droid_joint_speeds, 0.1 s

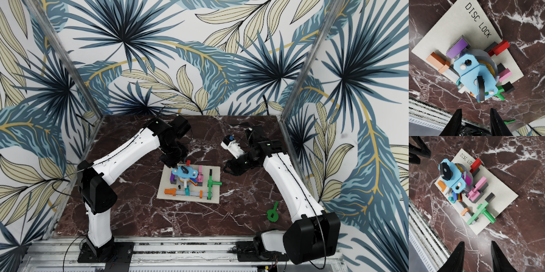R joints 11 76 71 -65 -29 -22, 265 -172 202, 19 54 -82, 63 -71 -32, 32. L joints -41 113 112 -81 6 -88, 297 28 178, 3 -18 -98, 72 -68 14, 32. Camera -113 -65 890, 62 -1 -79, -1 -100 1

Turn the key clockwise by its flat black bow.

[0.01, -0.01, -0.02, 0.03, 0.02, 0.01, 0.65, -0.10, 0.11, 0.09, 0.02, -0.08, -0.13, 0.65]
